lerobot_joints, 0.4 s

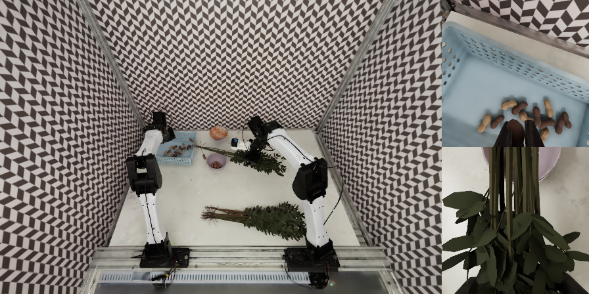R joints 25 127 122 -73 -17 -52, 412 -58 143, 6 35 -94, 98 -20 -2, 72. L joints 6 129 115 -38 -2 -14, 581 376 120, 58 10 -81, 31 -94 11, 12. Camera -115 55 888, 63 2 -78, 0 -100 -2
{"right_j1.pos": 25.0, "right_j2.pos": 126.5, "right_j3.pos": 122.3, "right_j4.pos": -73.0, "right_j5.pos": -17.0, "right_j6.pos": -51.6, "right_grip.pos": 76, "left_j1.pos": 6.0, "left_j2.pos": 129.5, "left_j3.pos": 114.7, "left_j4.pos": -38.3, "left_j5.pos": -2.0, "left_j6.pos": -13.8, "left_grip.pos": 13}

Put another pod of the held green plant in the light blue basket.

{"right_j1.pos": 25.0, "right_j2.pos": 126.5, "right_j3.pos": 122.3, "right_j4.pos": -73.0, "right_j5.pos": -17.0, "right_j6.pos": -51.5, "right_grip.pos": 71, "left_j1.pos": 8.5, "left_j2.pos": 133.7, "left_j3.pos": 109.6, "left_j4.pos": -30.1, "left_j5.pos": -0.1, "left_j6.pos": -18.4, "left_grip.pos": 10}
